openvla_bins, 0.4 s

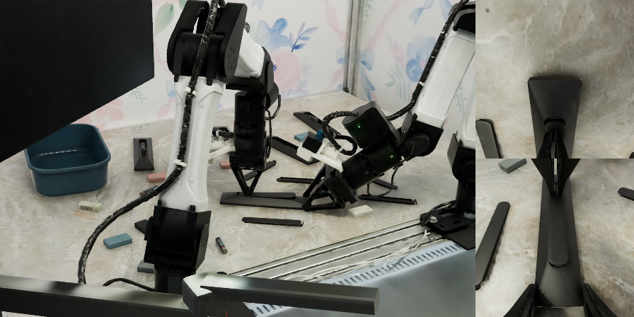R 141 81 1376, -79 52 33, 12 -40 91, 44. L 20 59 1381, -2 92 40, 12 -40 91, 0. Camera 639, 1 -92 -40

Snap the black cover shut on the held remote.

128 128 128 128 128 128 93 131 109 124 140 130 124 0
